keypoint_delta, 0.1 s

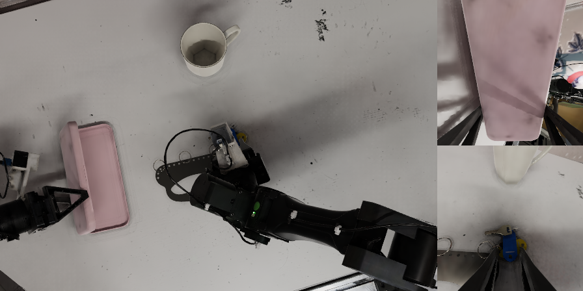R 29 1178 171, -11 68 73, 93 -18 31, 35. L -264 1132 68, 84 44 31, 43 -90 10, 90. Camera 1197, 0 99 15, 100 0 0

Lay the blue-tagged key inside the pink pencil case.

R501498499505500502497502499 L500500500496510499505491501
